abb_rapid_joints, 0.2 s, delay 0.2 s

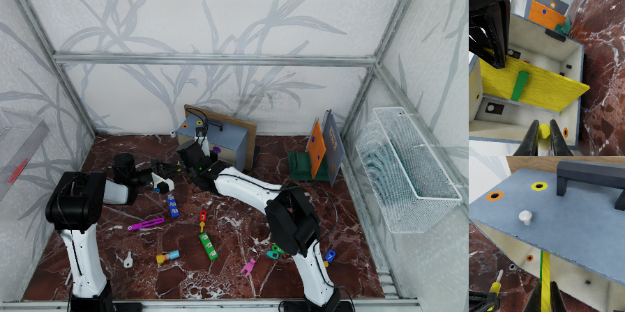R joints 47 121 99 -15 35 25, 463 49 197, 87 8 -49, 7 -100 -4, 6. L joints -1 120 55 51 64 81, 450 141 127, 40 -91 -12, -37 -5 -93, 12. Camera -151 -43 902, 65 -2 -76, -1 -100 2
T_ROB_R: MoveAbsJ [47.0,120.9,98.7,-14.8,35.2,25.5], vmax, fine, tool0;
T_ROB_R: g_MoveTo 5.8;
T_ROB_L: MoveAbsJ [-1.0,120.1,55.5,50.7,63.8,81.3], vmax, fine, tool0;
T_ROB_L: g_MoveTo 12.1;

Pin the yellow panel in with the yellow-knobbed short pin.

T_ROB_R: MoveAbsJ [44.8,119.9,98.2,-15.9,29.2,18.8], vmax, fine, tool0;
T_ROB_R: g_MoveTo 0.0;
T_ROB_L: g_MoveTo 0.0;
